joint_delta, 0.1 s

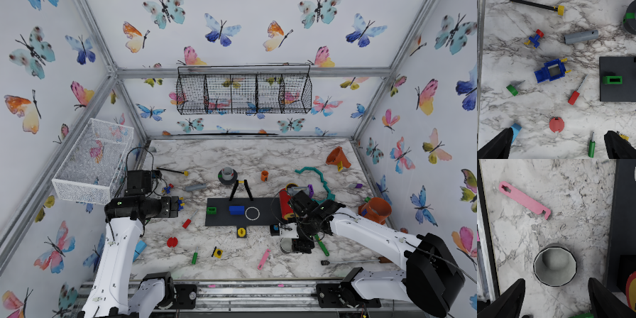R joints 38 76 46 -50 -11 -50, 163 -133 69, 0 26 -97, 100 -2 -1, 72. L joints 5 59 58 -61 4 4, 242 319 190, 48 -2 -88, 0 -100 2, 92. Camera -114 60 881, 63 0 -77, -1 -100 0

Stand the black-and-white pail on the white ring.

R503501491521504503499
